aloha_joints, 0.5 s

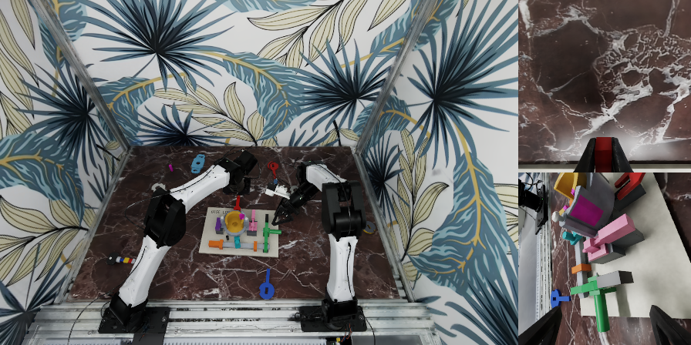R joints 7 125 92 -81 -46 -67, 316 -143 74, -37 69 -63, 74 -19 -64, 84. L joints -38 138 123 -58 -11 -33, 448 4 55, 32 -2 -95, -6 -100 0, 13. Camera -113 -65 890, 62 -1 -79, -1 -100 1
[-0.660, 2.411, 2.150, -1.017, -0.196, -0.577, 0.15, 0.116, 2.179, 1.599, -1.408, -0.799, -1.166, 0.91]

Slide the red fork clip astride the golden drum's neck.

[-0.671, 2.415, 2.159, -1.081, -0.162, -0.595, 0.01, 0.116, 2.179, 1.599, -1.408, -0.799, -1.166, 0.91]
